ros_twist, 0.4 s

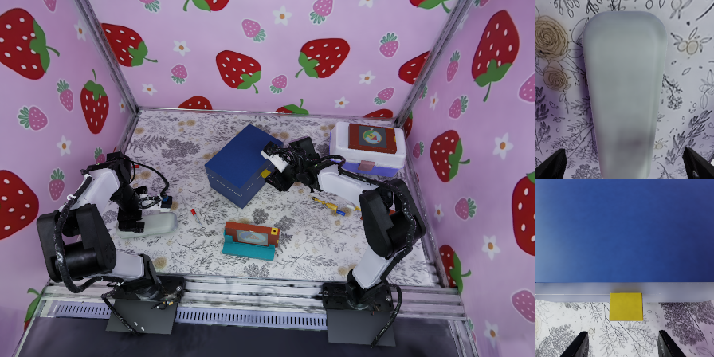R 352 -45 119, 40 60 -70, 83 -56 -1, 52. L 198 364 77, 0 0 -100, -98 -19 0, 89. Camera -194 -42 911, 56 1 -83, 4 -100 1

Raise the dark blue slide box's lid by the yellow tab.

right_twist: {linear: {x: 0.002, y: -0.002, z: 0.000}, angular: {x: 0.01, y: 0.00, z: 0.00}}
right_gripper: {position: 0.052}
left_twist: {linear: {x: -0.002, y: 0.001, z: -0.001}, angular: {x: 0.00, y: 0.01, z: 0.00}}
left_gripper: {position: 0.090}
